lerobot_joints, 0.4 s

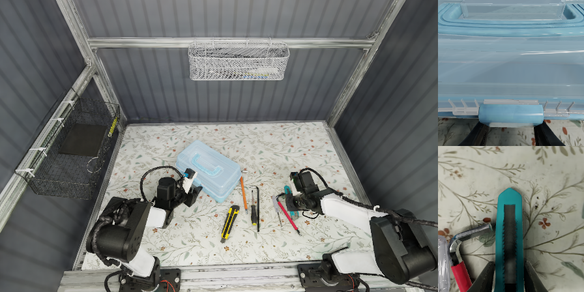R joints 15 78 31 -19 6 11, 267 -246 16, 40 2 -92, 5 -100 0, 29. L joints -13 91 20 42 23 12, 339 163 54, 70 -55 -46, -62 -78 0, 46. Camera -120 84 879, 63 -3 -77, -4 -100 1
{"right_j1.pos": 14.8, "right_j2.pos": 78.2, "right_j3.pos": 31.5, "right_j4.pos": -19.3, "right_j5.pos": 5.8, "right_j6.pos": 11.3, "right_grip.pos": 32, "left_j1.pos": -12.7, "left_j2.pos": 91.2, "left_j3.pos": 20.0, "left_j4.pos": 42.2, "left_j5.pos": 22.7, "left_j6.pos": 11.8, "left_grip.pos": 51}

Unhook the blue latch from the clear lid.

{"right_j1.pos": 19.5, "right_j2.pos": 71.7, "right_j3.pos": 40.3, "right_j4.pos": -35.2, "right_j5.pos": 8.2, "right_j6.pos": 17.1, "right_grip.pos": 0, "left_j1.pos": -4.2, "left_j2.pos": 91.5, "left_j3.pos": 21.7, "left_j4.pos": 36.7, "left_j5.pos": 34.7, "left_j6.pos": 20.1, "left_grip.pos": 39}
